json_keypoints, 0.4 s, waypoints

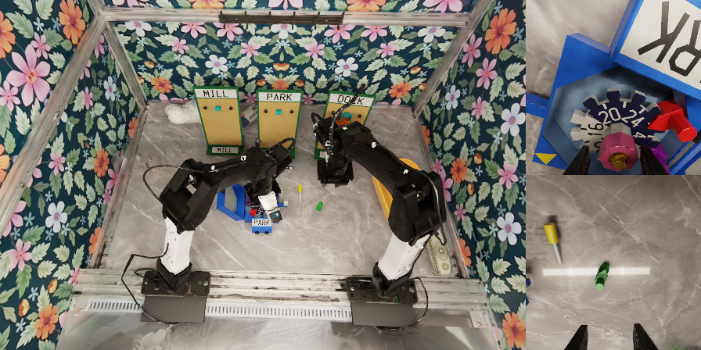R 292 -157 134, -1 -2 -100, -1 -100 2, 35. L 266 56 51, -1 1 -100, -42 91 1, 36. Camera -187 37 990, 51 2 -86, 3 -100 0
{"right": {"points": [293.5, -155.3, 254.2, 292.1, -129.8, 133.8, 291.6, -184.7, 134.7]}, "left": {"points": [267.3, 55.5, 171.5, 254.6, 81.9, 51.8, 278.1, 30.8, 51.2]}}

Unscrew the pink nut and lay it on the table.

{"right": {"points": [292.8, -155.8, 254.4, 291.4, -130.0, 134.1, 291.1, -184.6, 134.8]}, "left": {"points": [266.3, 55.5, 166.1, 253.5, 82.9, 46.7, 277.0, 31.9, 45.6]}}
